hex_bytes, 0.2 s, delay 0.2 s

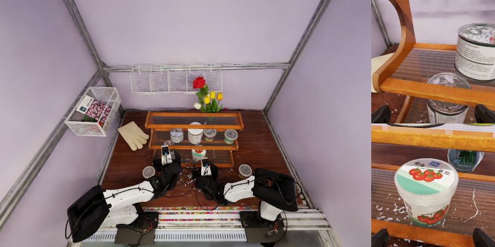R 86 809 375, -13 30 94, 99 -1 14, 92. L -113 720 404, -20 20 96, 98 5 19, 90. Camera 891, -1 77 64, 100 1 0

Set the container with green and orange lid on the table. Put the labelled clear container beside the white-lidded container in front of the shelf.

7FE80480080080080000086787484079A81181204D
